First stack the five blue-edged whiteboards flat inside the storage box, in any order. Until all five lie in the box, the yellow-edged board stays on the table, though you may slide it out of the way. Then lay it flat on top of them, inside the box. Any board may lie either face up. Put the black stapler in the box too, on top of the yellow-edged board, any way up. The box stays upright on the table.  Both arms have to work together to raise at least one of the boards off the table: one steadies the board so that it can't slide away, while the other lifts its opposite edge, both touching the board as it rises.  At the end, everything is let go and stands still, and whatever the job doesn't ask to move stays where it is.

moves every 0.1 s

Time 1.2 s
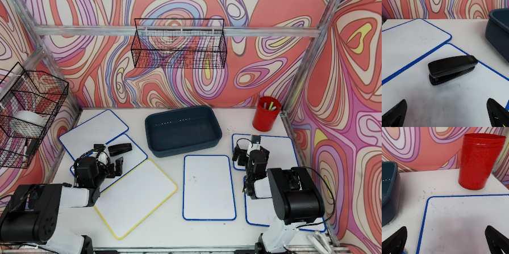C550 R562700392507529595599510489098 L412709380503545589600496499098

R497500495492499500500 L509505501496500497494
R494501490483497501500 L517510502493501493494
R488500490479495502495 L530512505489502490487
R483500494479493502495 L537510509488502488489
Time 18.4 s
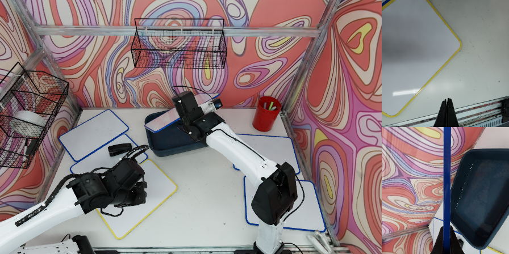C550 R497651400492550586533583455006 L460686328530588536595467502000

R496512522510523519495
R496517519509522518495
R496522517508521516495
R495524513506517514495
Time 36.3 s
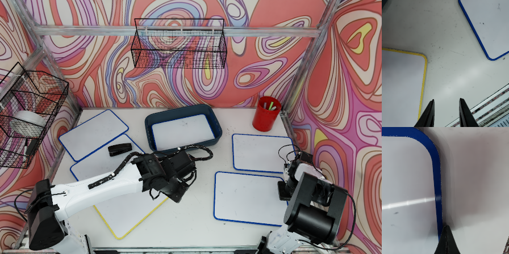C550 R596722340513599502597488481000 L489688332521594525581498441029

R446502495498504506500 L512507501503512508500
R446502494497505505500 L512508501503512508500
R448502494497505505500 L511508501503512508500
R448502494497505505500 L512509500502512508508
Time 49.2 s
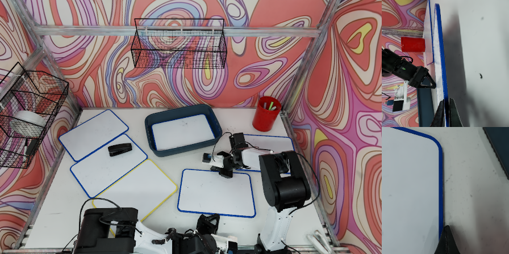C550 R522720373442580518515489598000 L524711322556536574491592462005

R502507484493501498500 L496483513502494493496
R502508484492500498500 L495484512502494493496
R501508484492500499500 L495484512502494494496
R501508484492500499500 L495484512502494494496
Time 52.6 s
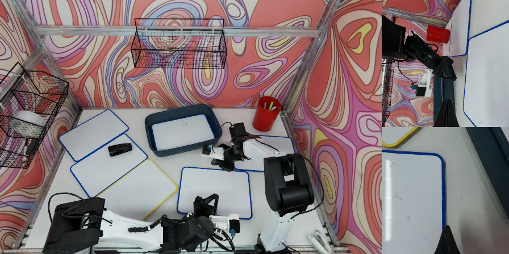C550 R522709374444582514516494599000 L521686330551525582507594467000

L499502501
hold
hold
R505501498498503500500 L502508503495500499514
R509502496495507499500 L504516505489500498507
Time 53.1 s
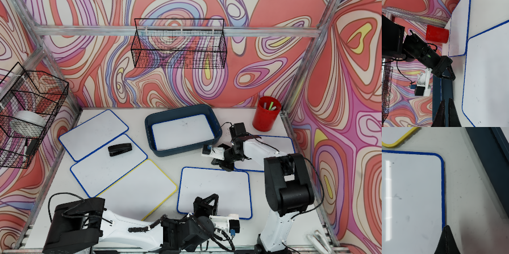C550 R523709374444582514517494598000 L521687330551527582507593465006

R512502494494509499500 L504518506485500497505
R513503491493509499500 L504516509484499496500
R514503488493509499500 L503514510484498495500
R514503486492509498500 L503514509485498496500
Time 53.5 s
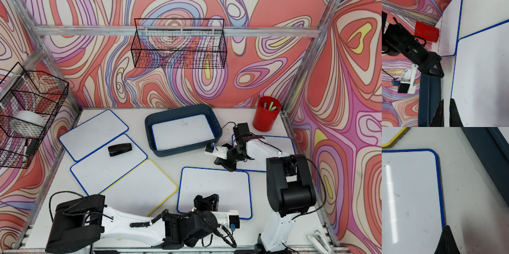C550 R526709374445582516526499597000 L522692332551537578511587452006

R517504484490512498500 L502517510481497495508
R520505483489514498500 L501520512478496495508
R523506480488516498500 L498521513475493494509
R524506479487517498500 L496521512474492494505
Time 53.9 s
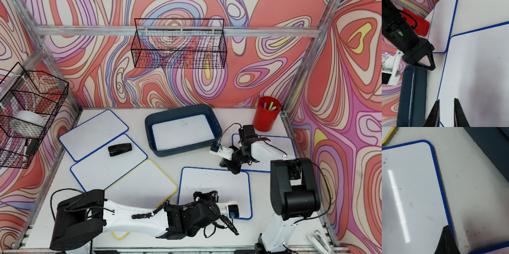C550 R531709371447583517539506592000 L521697336550549572519574436017

R522506479487517498500 L493522508474491495507
R522506479487517499500 L491522506473490495505
R521507477487518499500 L489521505474489496507
R521507476487518499500 L488520505474488496505
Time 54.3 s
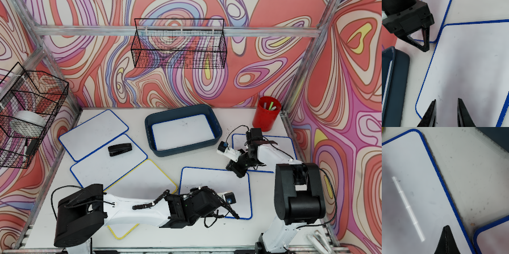C550 R538710368450585517555515582000 L519702338546563563530555422025

R519507476487518498500 L486518504474487497507
R519506477487517498500 L485517502474486497505
R519507476487517499500 L484516501475485498507
R519508475487518499500 L483515499475485498505
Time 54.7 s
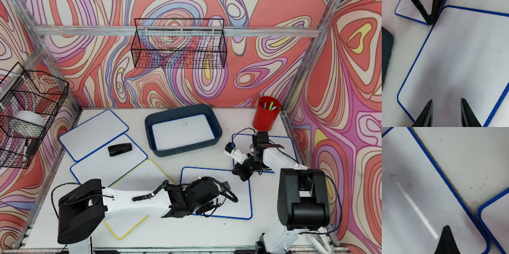C550 R544711364454587518568522569000 L515706339540575552544534417034

R518508474487518499500 L482514498476484499506
R517508474487517499500 L481513498476484499500
R516507474488517499500 L481511497476483500506
R516508474487517499500 L481510496477482500500
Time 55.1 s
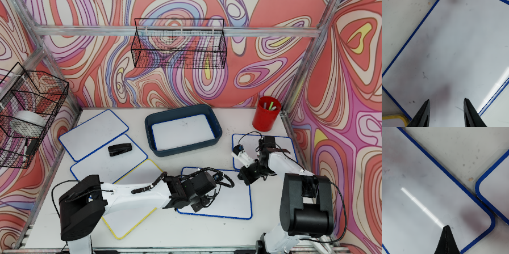C550 R549712359456588518580529553000 L510709339534585540558514420041

R515508473487518499500 L481509495477482501506
R515508473487518499500 L480508493477482501500
R514508472487518499500 L479508493478481502506
R513508472487517499500 L478507493478481502500
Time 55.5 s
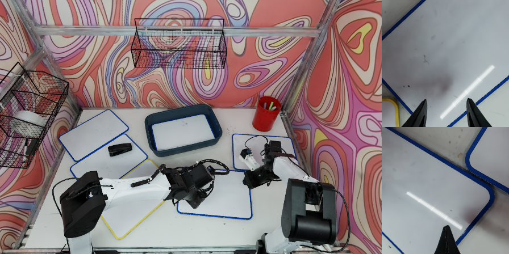C550 R554713354459590517588533535000 L505710338528592528573498431048

R512508472487517499500 L479506492478480502506
R512509471487518499500 L479505491478480502500
R511509470487518499500 L480504491478480503505
R510509470487518499500 L480503490479480503500
